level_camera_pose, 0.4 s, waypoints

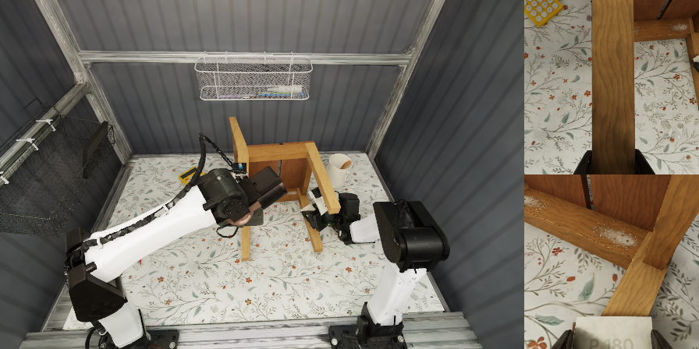R 192 763 536, -52 50 69, 80 0 61, 54. L -43 543 373, -2 83 55, 100 0 4, 28. Camera 805, 1 73 68, 100 -2 0
R548691384448550569580500561054 L489636343498583555600500504028

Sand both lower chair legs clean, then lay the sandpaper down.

R547695394450556566581502559050 L490636343498584555600500504019
